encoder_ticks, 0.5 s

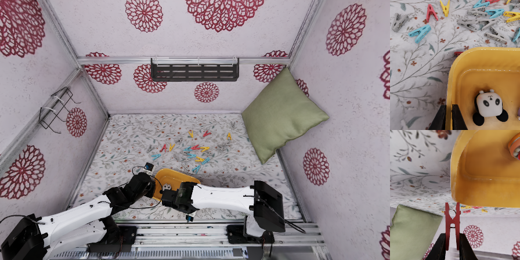R joints 76 93 68 -72 40 -82, 166 -81 132, 62 -24 -75, 34 94 -2, 15. L joints -45 57 23 -15 -17 -20, 220 152 70, 65 -23 -72, -34 -94 0, 7. Camera -127 -61 883, 64 0 -77, -1 -100 0
2911,3101,2824,1226,2506,1112,15,1533,2700,2305,1872,1851,1822,7

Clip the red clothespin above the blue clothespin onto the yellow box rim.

2911,3095,2820,1232,2514,1114,10,1533,2700,2305,1872,1851,1822,2
